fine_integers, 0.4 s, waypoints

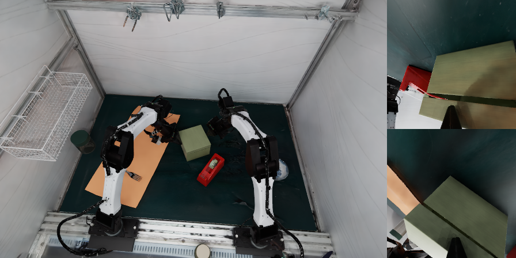R 449 -77 102, 8 54 -84, -58 -66 -48, 0. L 384 64 101, -18 -59 -79, 98 -10 -15, 0. Camera -130 -40 977, 57 4 -82, 7 -100 0
44863,-7699,10192,-24345,8168,1296,0,38385,6428,10071,19564,18671,-8131,0

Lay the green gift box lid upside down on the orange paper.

44758,-7556,11823,-24344,8129,1471,0,38479,6369,11556,19541,18682,-8232,0
